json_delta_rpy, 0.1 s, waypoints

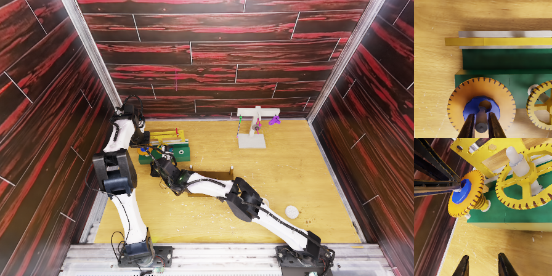R 371 316 85, 66 63 -41, 26 -70 -66, 30. L 453 379 121, 24 1 -97, 7 -100 1, 11. Camera -124 62 885, 63 0 -77, 0 -100 -1

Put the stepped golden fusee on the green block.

{"right": {"position": {"x": 0.0, "y": -0.1, "z": 0.1}, "rotation": {"roll": 0.3, "pitch": 0.3, "yaw": -0.1}}, "left": {"position": {"x": -1.0, "y": -0.5, "z": 0.3}, "rotation": {"roll": 0.0, "pitch": -0.2, "yaw": 0.0}, "grip": 0.00}}
